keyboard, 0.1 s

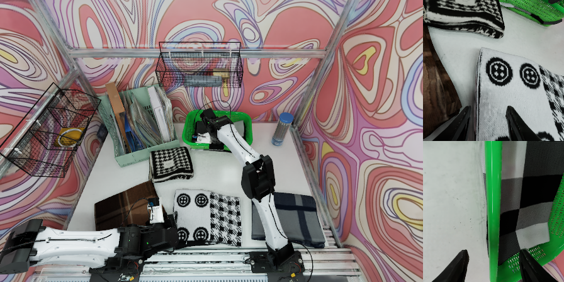R 25 757 600, 5 91 40, 8 -41 91, 55. L -169 793 265, 21 61 76, 95 -33 0, 41. Camera 888, -1 78 63, 100 1 0

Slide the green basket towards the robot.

R> r1 s1
